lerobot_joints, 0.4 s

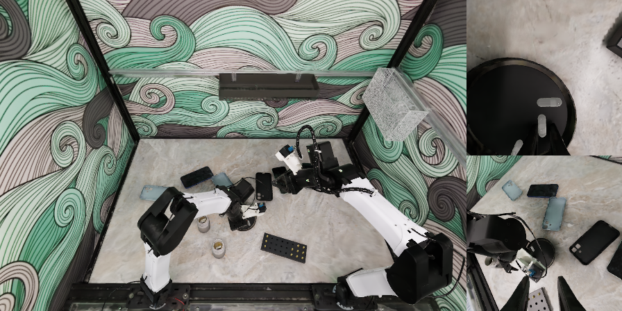R joints 20 82 70 -39 -32 -7, 313 -92 238, 33 68 -66, 70 -64 -32, 30. L joints -43 110 65 -33 8 32, 259 29 20, 7 -25 -97, -97 -24 -1, 15. Camera -135 62 908, 64 0 -77, 0 -100 0
{"right_j1.pos": 20.5, "right_j2.pos": 81.6, "right_j3.pos": 69.6, "right_j4.pos": -39.3, "right_j5.pos": -31.8, "right_j6.pos": -7.2, "right_grip.pos": 32, "left_j1.pos": -42.7, "left_j2.pos": 109.8, "left_j3.pos": 64.6, "left_j4.pos": -32.6, "left_j5.pos": 8.0, "left_j6.pos": 32.0, "left_grip.pos": 16}

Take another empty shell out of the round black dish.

{"right_j1.pos": 20.5, "right_j2.pos": 81.6, "right_j3.pos": 69.6, "right_j4.pos": -39.3, "right_j5.pos": -31.8, "right_j6.pos": -7.2, "right_grip.pos": 33, "left_j1.pos": -42.0, "left_j2.pos": 108.2, "left_j3.pos": 62.9, "left_j4.pos": -32.7, "left_j5.pos": 7.6, "left_j6.pos": 32.6, "left_grip.pos": 16}
